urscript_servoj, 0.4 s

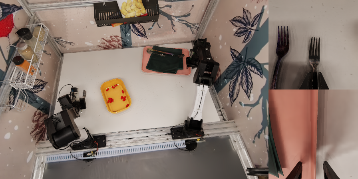R joints -17 143 126 -69 0 -7, 475 -451 18, 7 -2 -100, -19 -98 0, 34. L joints 25 77 16 13 25 16, 288 361 19, 72 -12 -69, -5 -99 11, 10. Camera -170 25 945, 47 -3 -88, -10 -99 -2
servoj([-0.2890, 2.4878, 2.1972, -1.2006, 0.0054, -0.1224]) # right
rq_move(157) # right
servoj([0.4449, 1.3421, 0.2818, 0.2274, 0.4411, 0.2745]) # left
rq_move(226) # left

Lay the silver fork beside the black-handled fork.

servoj([-0.2902, 2.4878, 2.1968, -1.2006, 0.0054, -0.1224]) # right
rq_move(158) # right
servoj([0.4524, 1.3845, 0.2623, 0.2961, 0.4829, 0.2886]) # left
rq_move(255) # left
